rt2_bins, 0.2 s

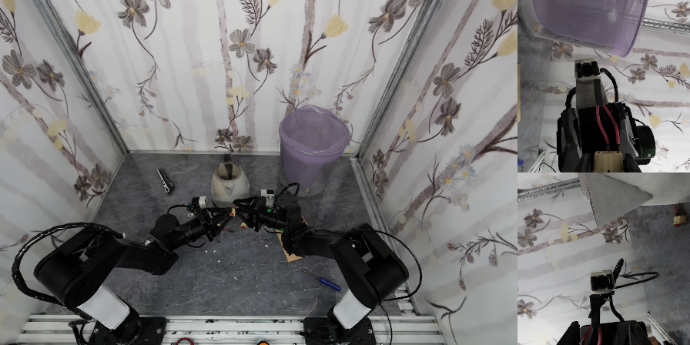R 322 2 189, 40 91 -13, -26 -2 -97, 35. L 291 27 197, 47 -88 6, 11 12 99, 21. Camera -114 -52 864, 65 -2 -76, 0 -100 2

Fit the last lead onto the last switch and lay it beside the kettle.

0 127 129 128 129 128 129 161 128 128 128 128 128 129 255
